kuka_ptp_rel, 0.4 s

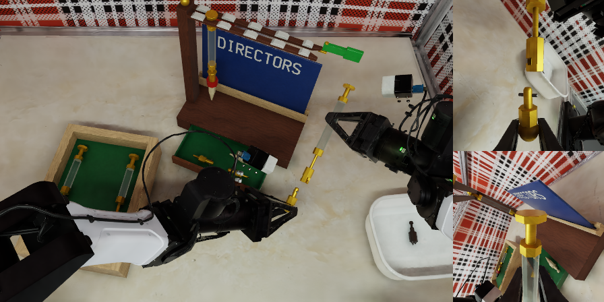R joints -6 75 34 15 -52 37, 354 -216 194, 66 71 -26, 24 -52 -82, 14. L joints -56 110 46 43 23 -38, 221 -133 104, 17 -93 -33, -63 -36 69, 18. Camera -6 0 755, 47 -4 -88, -2 -100 3

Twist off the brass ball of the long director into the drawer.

R: PTP_REL {A1 -0.11, A2 -0.19, A3 -0.04, A4 0.13, A5 0.09, A6 0.04}
R: GRIP(0.0)
L: PTP_REL {A1 5.18, A2 -4.35, A3 0.92, A4 -14.19, A5 3.01, A6 12.26}
L: GRIP(13.1)
